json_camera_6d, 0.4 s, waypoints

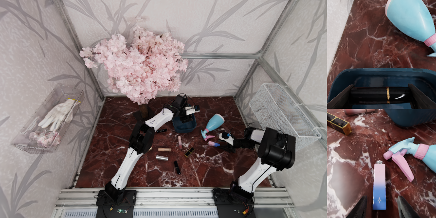R 369 229 925, -72 19 67, 31 -78 55, 47. L 185 37 989, 66 15 74, 15 93 -32, 77. Camera 889, 1 -63 -78
{"right": {"position": [0.369, 0.229, 0.925], "rotation": [-0.624, -0.600, -0.500, 0.308, -0.777, 0.549], "gripper": 0.047}, "left": {"position": [0.185, 0.037, 0.989], "rotation": [0.740, -0.324, -0.590, 0.151, 0.934, -0.323], "gripper": 0.077}}

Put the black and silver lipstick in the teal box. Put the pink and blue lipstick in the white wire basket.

{"right": {"position": [0.365, 0.248, 0.935], "rotation": [-0.599, -0.651, -0.467, 0.308, -0.725, 0.616], "gripper": 0.004}, "left": {"position": [0.182, 0.080, 1.035], "rotation": [0.784, -0.336, -0.522, 0.131, 0.911, -0.390], "gripper": 0.036}}
